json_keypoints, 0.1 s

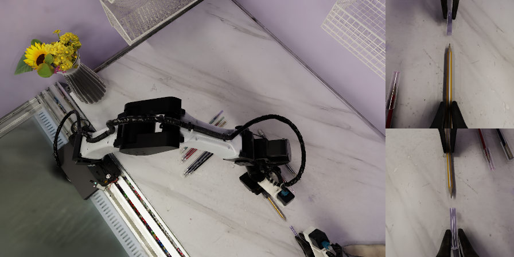R 316 -270 22, 8 70 -71, 99 -13 -1, 9. L 331 -119 18, -7 -69 -72, -99 10 1, 5. Camera 139 -3 779, 19 23 -96, 77 -64 0
{"right": {"points": [305.4, -354.5, 106.2, 301.0, -268.1, 21.8, 330.0, -271.9, 21.4]}, "left": {"points": [339.6, -36.0, 104.0, 318.0, -117.9, 18.0, 343.3, -120.4, 17.8]}}

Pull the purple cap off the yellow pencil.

{"right": {"points": [295.1, -366.5, 104.6, 292.7, -280.7, 20.1, 312.6, -282.7, 19.9]}, "left": {"points": [338.2, -34.1, 101.7, 319.3, -115.3, 14.8, 339.2, -117.1, 14.4]}}
